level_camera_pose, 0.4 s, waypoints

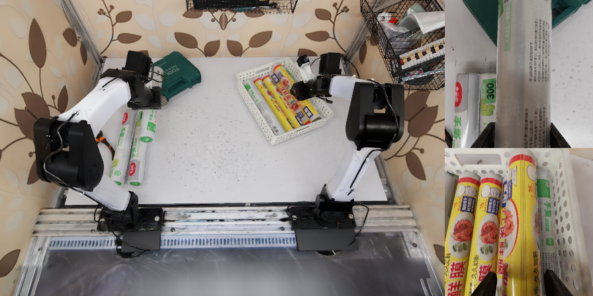R 292 755 676, -27 76 59, 91 1 41, 49. L -242 686 555, -1 89 45, 100 0 1, 47. Camera 839, 0 88 48, 100 0 0
R573689419473576559591501541049 L440672389499589545600500501047

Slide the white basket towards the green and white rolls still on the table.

R562676401478584550592501540049 L440672389499589545600500501035
